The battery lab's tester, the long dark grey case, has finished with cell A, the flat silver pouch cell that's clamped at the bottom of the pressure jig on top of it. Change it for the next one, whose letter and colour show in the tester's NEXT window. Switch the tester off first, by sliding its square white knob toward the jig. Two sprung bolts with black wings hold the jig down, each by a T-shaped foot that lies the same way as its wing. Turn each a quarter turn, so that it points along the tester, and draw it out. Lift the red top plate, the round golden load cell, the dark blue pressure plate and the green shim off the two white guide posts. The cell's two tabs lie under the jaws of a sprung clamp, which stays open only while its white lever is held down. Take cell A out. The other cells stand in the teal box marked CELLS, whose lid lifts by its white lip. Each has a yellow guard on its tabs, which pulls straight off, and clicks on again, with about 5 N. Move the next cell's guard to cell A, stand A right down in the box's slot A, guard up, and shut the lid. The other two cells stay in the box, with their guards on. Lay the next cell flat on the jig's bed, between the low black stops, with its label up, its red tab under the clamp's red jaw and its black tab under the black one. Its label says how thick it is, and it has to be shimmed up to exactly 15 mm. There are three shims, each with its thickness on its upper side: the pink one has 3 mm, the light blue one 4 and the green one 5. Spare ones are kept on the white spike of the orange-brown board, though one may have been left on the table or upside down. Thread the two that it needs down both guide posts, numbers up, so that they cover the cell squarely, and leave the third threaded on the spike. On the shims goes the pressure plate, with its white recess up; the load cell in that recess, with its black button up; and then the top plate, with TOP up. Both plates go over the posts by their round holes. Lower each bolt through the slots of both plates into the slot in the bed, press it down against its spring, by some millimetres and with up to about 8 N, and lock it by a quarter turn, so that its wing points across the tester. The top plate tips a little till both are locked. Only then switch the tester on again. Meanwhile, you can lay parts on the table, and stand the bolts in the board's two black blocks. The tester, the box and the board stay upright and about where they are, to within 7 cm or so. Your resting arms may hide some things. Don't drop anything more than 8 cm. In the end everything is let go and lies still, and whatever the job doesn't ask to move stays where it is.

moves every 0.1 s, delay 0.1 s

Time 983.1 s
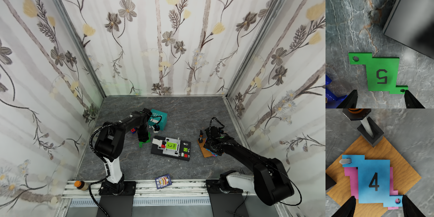C551 R585718340522593530585497447067 L465719361499600499525499403069

R498491509504500501500
R498495504
hold
hold
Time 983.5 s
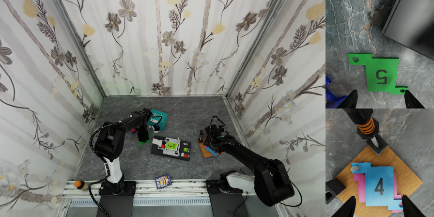C551 R585715343522591534585500447067 L466719361499600499525499403069

hold
R499507500 L501507501
R498512501500499501500 L502513502500500499500
R498516502 L503517502
R499518499 L504512503500501498500
R500520494497499500500 L503508505
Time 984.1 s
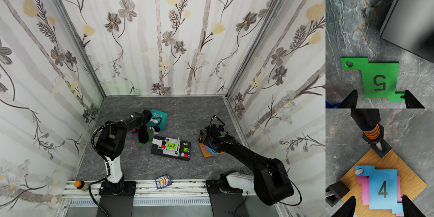C551 R584716345521591537585502447067 L466724360499600496526497403069

R501520492497499500500 L503506505
R501519491497499500500 L502507503
R501520491496499500500 L500508501
R501520491496499500500 L500508501
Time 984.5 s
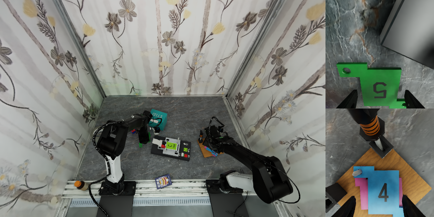C551 R584719345521590537585502447067 L466726361500600497525497403069

R501520490496499500500 L500508502
R501518490496499500500 L501506503
R501514491497499500500 L501503504
R501512492497499500500 L501503504
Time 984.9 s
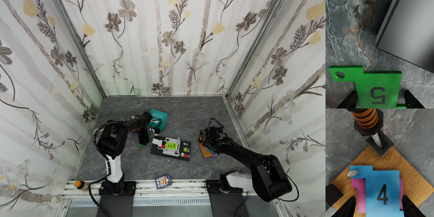C551 R584721345521590537585502447067 L466728360500600496525497403069

R501512491496499500500 L501502503
R501512490496499500500 L501502504
R501512490496499500500 L501503504
R501510491496499500500 L501502504
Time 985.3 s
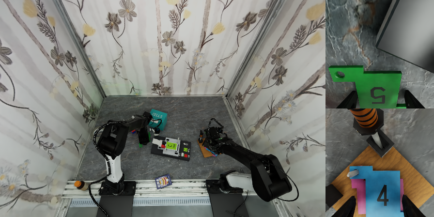C551 R584722344521591537585502447067 L466728360500600496525497403069

R500506495497499501494 L501502504502501499495
R499503498499499501494 L501503503502501499495
R499502499499499501488 L500502503501500500494
R499501499500499500488 L500502501501500500494
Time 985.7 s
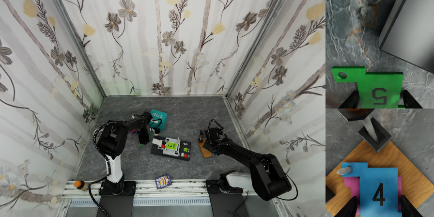C551 R585724343521591535585501447060 L466728361500600498525498403064

R499500500500500500488 L500502500500500500494
R500500500500500500488 L499502499500500500494
R500500500500500500494 L500502498499500500494
R500500500500500500494 L500501497499500500494
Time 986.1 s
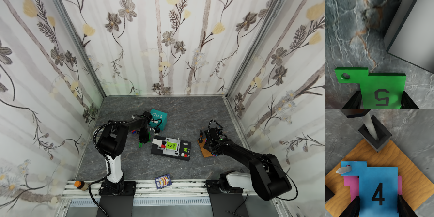C551 R584724343520592535585501447053 L466728362501600499525499403055

R500500500500500500494 L499501497498500500494
R500500500500500500504 L499501497498500500494
L499502497498500500495
L499501497498500500495
